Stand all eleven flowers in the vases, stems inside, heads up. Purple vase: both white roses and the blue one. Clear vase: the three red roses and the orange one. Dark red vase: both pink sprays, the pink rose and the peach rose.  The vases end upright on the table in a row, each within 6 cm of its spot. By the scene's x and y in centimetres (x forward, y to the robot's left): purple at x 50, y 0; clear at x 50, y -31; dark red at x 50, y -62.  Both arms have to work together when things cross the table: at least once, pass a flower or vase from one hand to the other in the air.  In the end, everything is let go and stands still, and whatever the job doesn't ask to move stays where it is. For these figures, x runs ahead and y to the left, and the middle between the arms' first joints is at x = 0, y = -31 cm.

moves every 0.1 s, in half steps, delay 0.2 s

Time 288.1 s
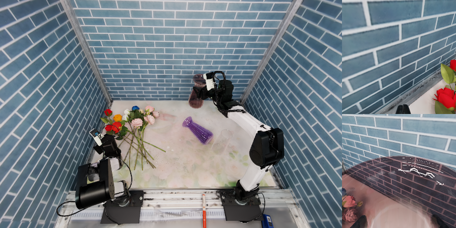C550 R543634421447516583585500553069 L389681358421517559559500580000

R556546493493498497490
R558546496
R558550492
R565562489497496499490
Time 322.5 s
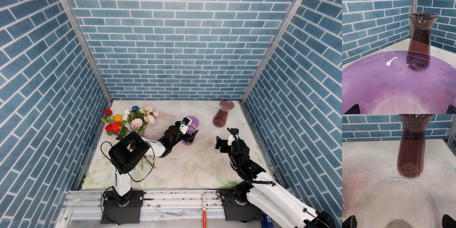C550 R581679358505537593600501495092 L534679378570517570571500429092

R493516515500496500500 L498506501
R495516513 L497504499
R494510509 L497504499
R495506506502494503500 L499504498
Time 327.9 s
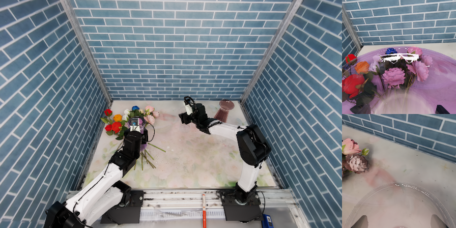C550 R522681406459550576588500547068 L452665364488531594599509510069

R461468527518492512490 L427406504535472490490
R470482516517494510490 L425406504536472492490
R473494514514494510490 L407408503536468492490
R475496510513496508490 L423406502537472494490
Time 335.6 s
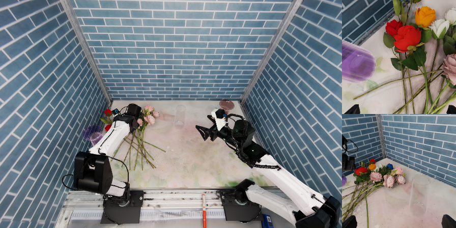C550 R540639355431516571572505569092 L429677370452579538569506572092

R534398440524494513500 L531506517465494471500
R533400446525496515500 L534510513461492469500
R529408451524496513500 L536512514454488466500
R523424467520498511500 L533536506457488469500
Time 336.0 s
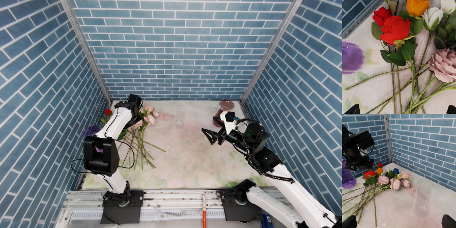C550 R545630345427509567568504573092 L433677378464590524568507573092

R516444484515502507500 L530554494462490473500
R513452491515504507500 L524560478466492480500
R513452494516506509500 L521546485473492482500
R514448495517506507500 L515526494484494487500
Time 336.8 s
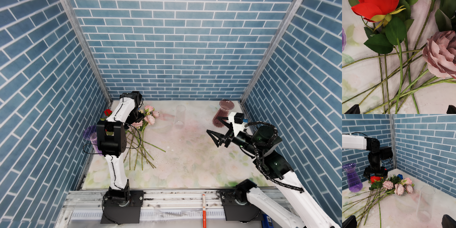C550 R546624341425505565566503575092 L438688382478598502565512575092

R505490504 L507530493493498497500
R502498503 L505530494495498496500
L507528495495498496500
L507524495495498496500
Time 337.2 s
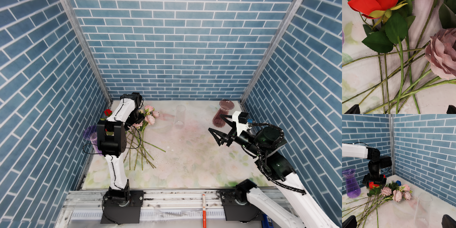C550 R547620340425500566566501575092 L438690381479598501565513575092

L505516497495498496500
L505514497495498496500
L505512494493498497500
L504512492493498497500
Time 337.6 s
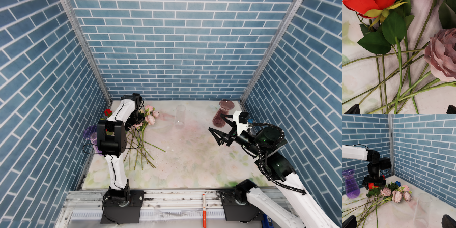C550 R547620340426499567567501574092 L438692382479598502565512575092

L504512492493498497500
L504510492493498497500
L504506495
L502502496
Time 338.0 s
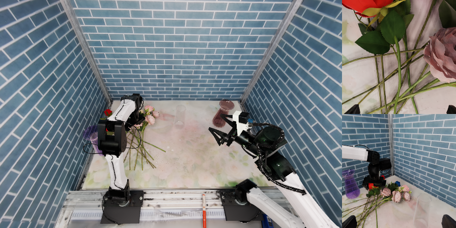C550 R548620340426499567567501574092 L439693382480598501565513575092

L499498496
L501496497
L499496498
L500496500
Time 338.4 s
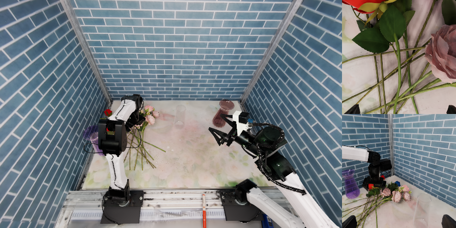C550 R548620340426499567567500574092 L439694381481598499564513575092

L498496501
L499496503
L499496503
L499496503
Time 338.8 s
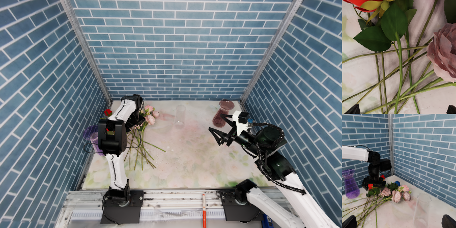C550 R548620340426500567567500574092 L439694381481598498564514575092

hold
hold
hold
L497510502503500501460
L496520505506500501460
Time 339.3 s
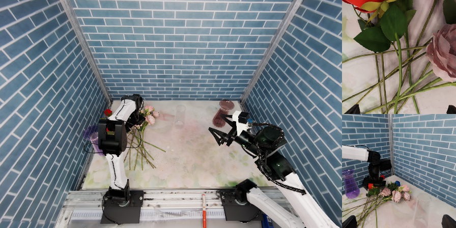C550 R548620340426500567567500574092 L439694381481598499564514575092

L494532502504498499460
L492538498503500501473
L490542500504500499483
L492544503
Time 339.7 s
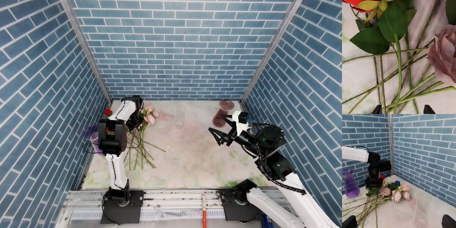C550 R548620340426500567567500574092 L438697381481598499564514576038

L492548503
L492544506506502501500
L495540506
L495536506
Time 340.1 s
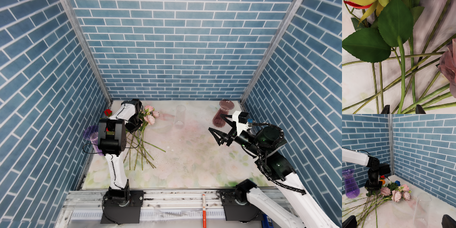C550 R548620340426500567567500574092 L437703380481598498563514577027

L494534502
L493536500
L493532497
L495532496
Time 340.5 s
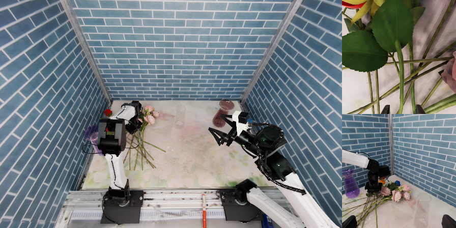C550 R548620340426500567567500574092 L436707380481598500562512577027

L495532493496504501500
L494532492496504501500
L495528493
L497522492
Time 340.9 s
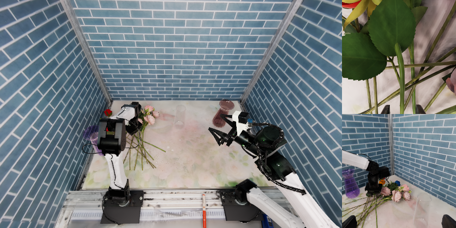C550 R548620340426500567567500574092 L435709380481598500562512577027

L498518494
L500518493
L500518493
L500518493
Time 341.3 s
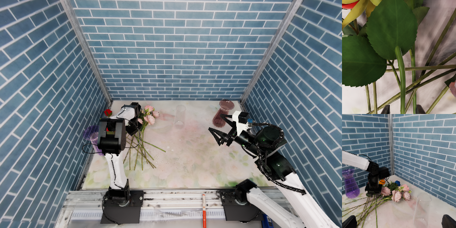C550 R548620340426500567567500574092 L435710380481598500562512577027

L501514494
L501508497
hold
hold
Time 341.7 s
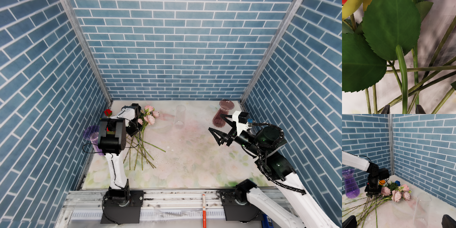C550 R548620340426500567567500574092 L435712379481598499563513576027

hold
hold
hold
L500500500498500501474
L500500500498500501474
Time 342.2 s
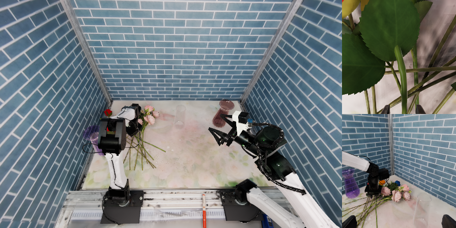C550 R548620340426500567567500574092 L435712379481598499564513576027

L500500500500500500490
hold
hold
hold
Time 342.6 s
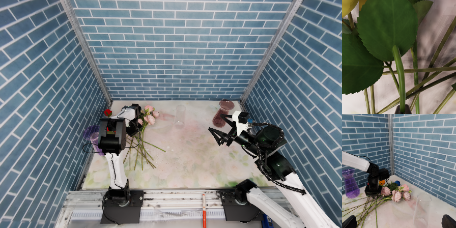C550 R548620340426500567567500574092 L435712379481598499564513576002

L501474502
L500450500
L501404502
L501364502
L514336500513506501500
L526326489520512501500
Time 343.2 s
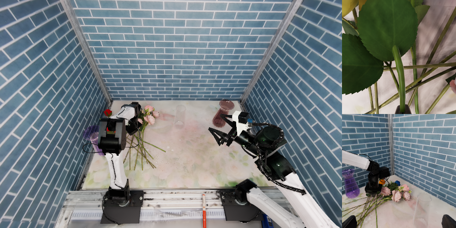C550 R548620340426500567567500574092 L435707381481598498564514576002

L540344480528522502500
L553366485536528502500
L558388492541532503500
L557404497541532503500
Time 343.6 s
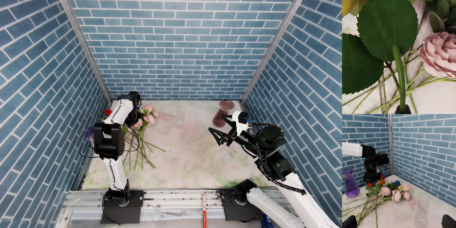C550 R548620340426500567567500574092 L439685382481598511568505573002

L556408507546532502500
L557404516550530502500
L557398519554530501500
L558394521556532500500
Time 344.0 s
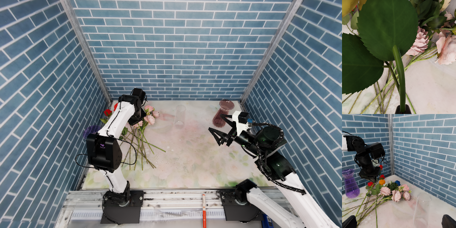C550 R548620340426500567567500574092 L449671380484594531579493560001

L558392521556532500500
L559390522557532502500
L560388524559532501500
L562386523560532499500
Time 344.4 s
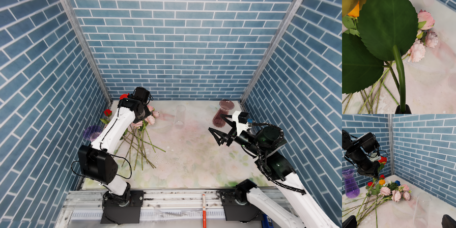C550 R548620340426500567567500574092 L458659381491584553588482544001

L562382523559532498500
L564378522561532497500
L564374522563532496500
L564374519563532496500
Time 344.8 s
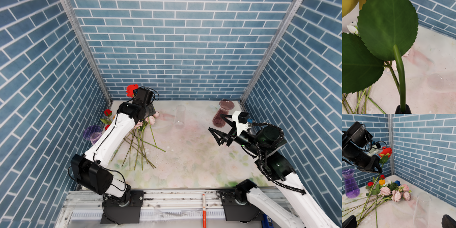C550 R548620340426500567567500574092 L468648383501571571594476524001

L566368518563534496500
L569364515564534494500
L571360511564536494500
L572360506566538493500
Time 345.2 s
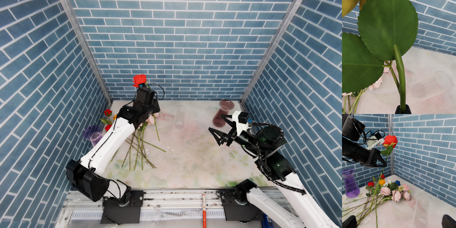C550 R548620340426500567567500574092 L477636385512553584596473503001

L571356504566538493500
L572354499566540490500
L574348498566540490500
L575350496566540490500
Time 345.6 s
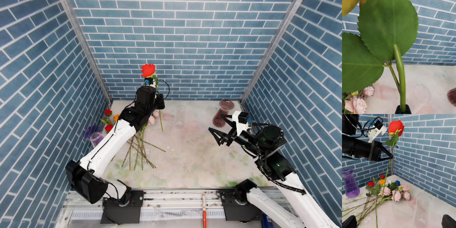C550 R548620340426500567567500574092 L487622388527531591595477480001

L582364509563538493500
L585376521559536493500
L574388522550530492500
L565400523545524491500
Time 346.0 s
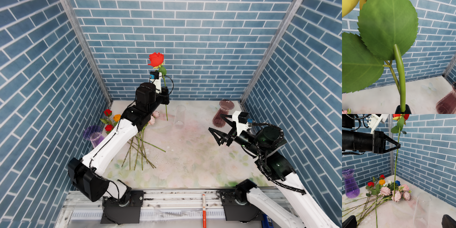C550 R548620340426500567567500574092 L496612391540514590591482463001

L555406520538520488500
L548414520534516489500
L542424515529514489500
L531428503528512491500
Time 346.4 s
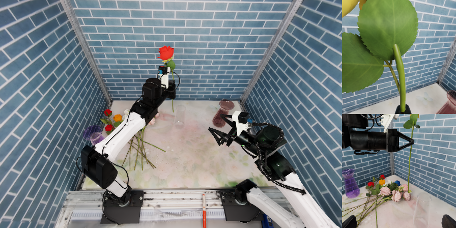C550 R548620340426500567567500574092 L505609399548505588587487453001

L526430499525510490500
L522430497524510488500
L520430498522508490500
L520436498522508490500
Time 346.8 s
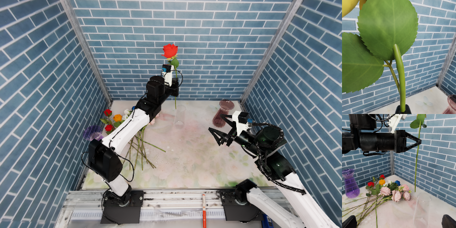C550 R548620340426500567567500574092 L509609403550503587586488451001

L519438496520508491500
L519440496520508491500
L519438496520508491500
L516436491520508491500
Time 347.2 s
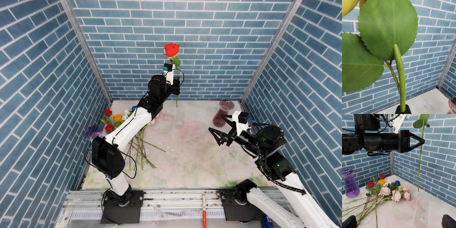C550 R548620340426500567567500574092 L511609406550502587586488451001

L514436488520508491500
L510434483520508491500
L510432483520508491500
L510434483519508489500
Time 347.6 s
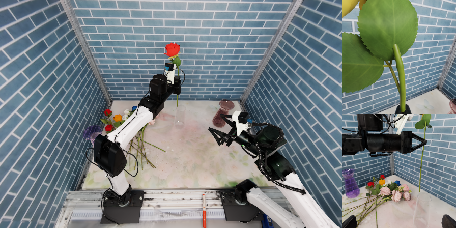C550 R548620340426500567567500574092 L511609407550502587586488451001

L510434483519508489500
L509442484518506490500
L506460488513504494500
L502476492508502497500
L499488496
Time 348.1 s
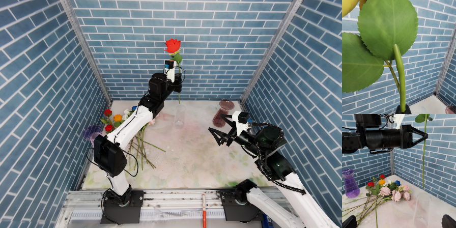C550 R548620340426500567567500574092 L513603406552495585585489448001

L498494497
L498496497
L498498497
L496498498
